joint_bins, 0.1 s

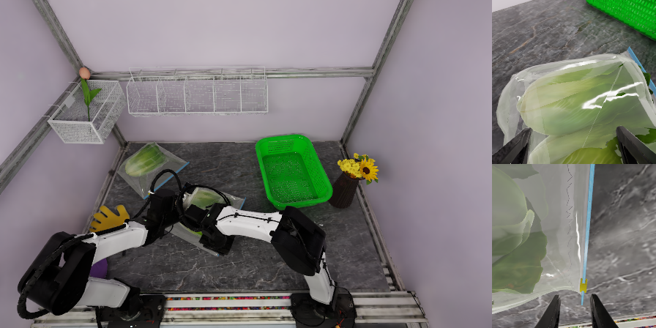R joints 63 113 83 -55 0 85, 176 39 59, 3 8 -100, -38 -92 -8, 31. L joints -23 80 30 13 10 7, 326 131 89, 64 -47 -61, -58 -81 2, 81. Camera -127 -65 894, 63 0 -77, -1 -100 -1

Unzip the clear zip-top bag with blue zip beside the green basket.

128 128 130 126 128 128 87 128 128 128 128 128 128 223
